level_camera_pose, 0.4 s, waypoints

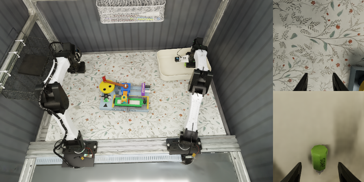R 364 910 767, 0 92 38, 3 -38 92, 63. L -387 813 632, -1 93 36, 100 0 2, 38. Camera 959, -2 86 50, 100 3 0
R591727442500592538503462592063 L403703408499593536600500502038

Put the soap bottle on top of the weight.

R590730444500592538504462592064 L403703408499593536600500502039
